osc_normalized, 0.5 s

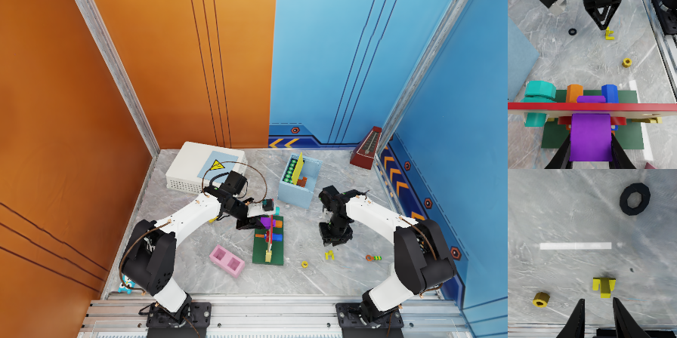R 220 -215 60, -13 2 -99, 2 -100 -3, 30. L 261 37 143, -4 -70 -71, -100 7 -1, 34. Camera -127 61 900, 64 0 -77, 0 -100 0

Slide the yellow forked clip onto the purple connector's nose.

[0.000, 0.001, -0.001, -0.001, 0.001, -0.002, 0.36, 0.000, 0.000, 0.000, 0.000, 0.000, 0.000, 1.00]
